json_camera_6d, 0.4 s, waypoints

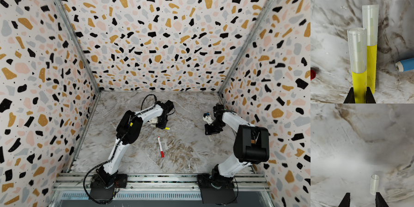R 371 206 896, -8 60 80, 97 -12 19, 33. L 51 173 945, 8 63 78, 24 -77 59, 14. Camera 875, 1 -64 -77
{"right": {"position": [0.371, 0.206, 0.896], "rotation": [-0.212, -0.792, 0.572, 0.974, -0.123, 0.190], "gripper": 0.033}, "left": {"position": [0.051, 0.173, 0.945], "rotation": [-0.967, -0.145, 0.211, 0.245, -0.766, 0.594], "gripper": 0.014}}

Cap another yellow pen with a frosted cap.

{"right": {"position": [0.394, 0.219, 0.884], "rotation": [-0.186, -0.752, 0.632, 0.982, -0.133, 0.131], "gripper": 0.033}, "left": {"position": [0.035, 0.181, 0.948], "rotation": [-0.976, -0.168, 0.141, 0.220, -0.744, 0.631], "gripper": 0.000}}
